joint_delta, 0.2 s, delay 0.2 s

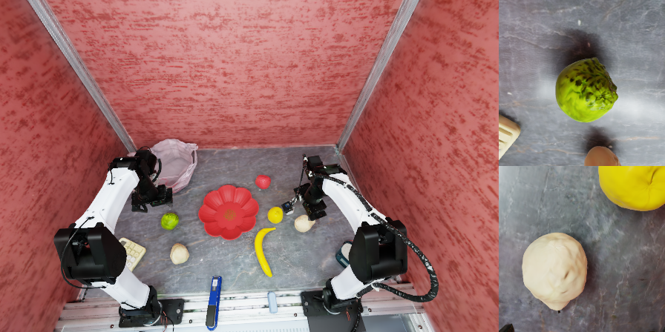R joints 7 95 77 -68 -4 -102, 302 -255 128, 6 7 -100, 95 32 8, 85. L joints 0 101 91 -81 0 -12, 318 306 160, -2 0 -100, 21 -98 0, 89. Camera -62 -17 865, 62 -3 -78, -5 -100 0

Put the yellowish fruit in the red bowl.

R656637744352536661501 L500500500500500500501
